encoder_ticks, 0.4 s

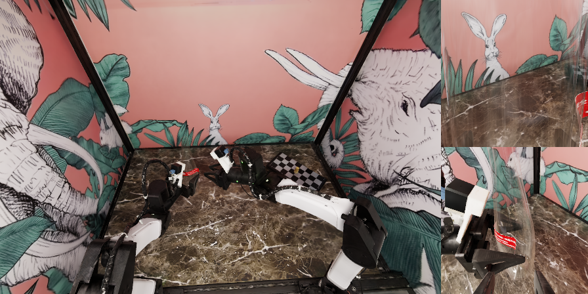R joints 43 100 78 3 -20 1, 353 99 271, 43 85 -31, 87 -48 -13, 38. L joints -7 81 31 43 21 3, 397 186 203, 86 -50 -13, -50 -87 1, 73. Camera -83 79 850, 70 -4 -72, -5 -100 0
2542,3184,2934,2088,1819,2056,38,1964,2969,2398,2532,2293,2085,73

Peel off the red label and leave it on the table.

2553,3243,2987,2092,1828,2083,33,1964,2969,2398,2532,2293,2085,32
